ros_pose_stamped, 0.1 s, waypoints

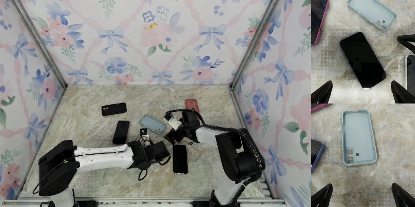R 364 -130 48, 43 51 -74, 78 -63 2, 94. L 230 -8 83, 56 -3 -83, 8 -99 8, 94. Camera -114 -45 872, 63 0 -78, 0 -100 0
right_pose: {position: {x: 0.3644, y: -0.1296, z: 0.0477}, orientation: {x: -0.841, y: -0.405, z: -0.328, w: 0.145}}
right_gripper: {position: 0.0936}
left_pose: {position: {x: 0.2303, y: -0.0080, z: 0.0832}, orientation: {x: 0.954, y: 0.049, z: 0.294, w: 0.028}}
left_gripper: {position: 0.0936}

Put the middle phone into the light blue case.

right_pose: {position: {x: 0.3986, y: -0.0892, z: 0.0516}, orientation: {x: -0.786, y: -0.432, z: -0.400, w: 0.186}}
left_pose: {position: {x: 0.2306, y: -0.0427, z: 0.0564}, orientation: {x: 0.896, y: 0.279, z: 0.341, w: -0.051}}
